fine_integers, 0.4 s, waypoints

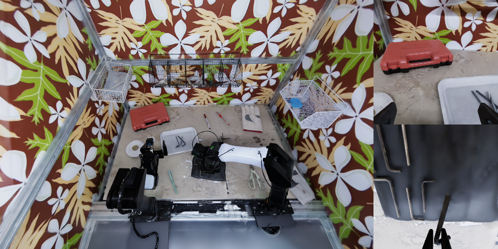R 186 -5 57, 0 2 -100, -19 -98 -2, 7. L 345 290 125, 98 1 -18, 2 -100 3, 94. Camera -118 114 892, 61 -1 -79, -5 -100 -2
18559,-456,5701,-31043,2955,-24,675,34482,28955,12505,24041,529,20072,9360

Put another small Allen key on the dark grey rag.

18760,-431,5726,-30941,2891,-226,0,34490,28949,12526,24039,511,20084,9360
